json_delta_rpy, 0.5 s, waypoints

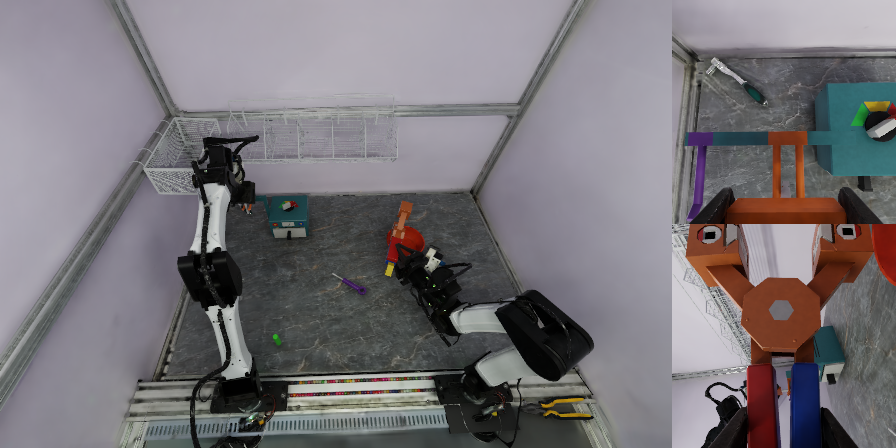R 350 -131 157, 90 44 -3, -9 11 -99, 41. L 541 363 224, 56 1 -83, 0 -100 -1, 65. Camera -106 77 873, 63 -2 -78, -3 -100 0

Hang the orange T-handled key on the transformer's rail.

{"right": {"position": {"x": -1.7, "y": 0.0, "z": 2.3}, "rotation": {"roll": 2.2, "pitch": -2.6, "yaw": 0.6}, "grip": 0.00}, "left": {"position": {"x": 4.5, "y": -2.3, "z": -23.3}, "rotation": {"roll": 0.0, "pitch": 1.8, "yaw": 0.1}, "grip": 0.52}}
